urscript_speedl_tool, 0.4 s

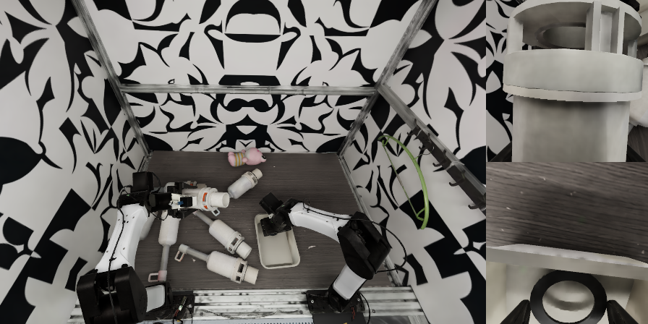R 161 869 365, -3 98 17, 97 -1 24, 64. L -158 673 394, 79 47 40, 7 58 -81, 72. Camera 900, 3 76 65, 100 -4 0

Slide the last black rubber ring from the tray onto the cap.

speedl(in_tool([0.033, -0.048, -0.165, 0.31, 0.42, -0.44]), a=5) # right
rq_move(89) # right
speedl(in_tool([0.000, 0.000, 0.000, 0.00, 0.00, 0.00]), a=5) # left
rq_move(87) # left
